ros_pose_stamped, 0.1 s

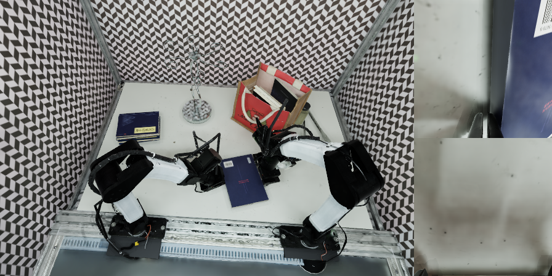R 231 -156 20, 0 5 -100, -96 -27 -1, 84. L 187 5 13, 17 -57 -81, 22 -78 59, 2. Camera -170 45 867, 55 3 -83, 6 -100 0
right_pose: {position: {x: 0.2315, y: -0.1557, z: 0.0196}, orientation: {x: -0.798, y: 0.602, z: 0.017, w: 0.019}}
right_gripper: {position: 0.0844}
left_pose: {position: {x: 0.1870, y: 0.0050, z: 0.0131}, orientation: {x: 0.942, y: 0.130, z: 0.047, w: 0.306}}
left_gripper: {position: 0.0023}

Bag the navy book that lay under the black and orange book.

right_pose: {position: {x: 0.2248, y: -0.1435, z: 0.0215}, orientation: {x: -0.803, y: 0.591, z: 0.053, w: 0.051}}
right_gripper: {position: 0.0851}
left_pose: {position: {x: 0.1919, y: -0.0138, z: 0.0571}, orientation: {x: 0.910, y: 0.113, z: 0.062, w: 0.393}}
left_gripper: {position: 0.0150}
